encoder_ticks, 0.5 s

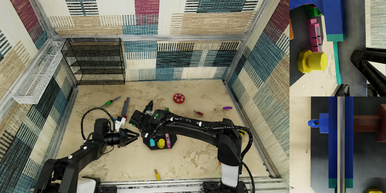R joints 63 110 94 -60 24 55, 257 34 139, 46 1 -89, 6 -100 2, 5. L joints -11 70 21 13 62 -48, 229 110 131, 21 -93 -29, -8 -31 95, 33. Camera -147 70 872, 65 -2 -76, -4 -100 -1
2767,3299,3122,1362,2324,2679,5,1928,2844,2286,2196,2753,1497,33

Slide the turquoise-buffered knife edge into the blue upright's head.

2766,3304,3126,1367,2340,2680,3,1928,2844,2286,2196,2753,1497,34
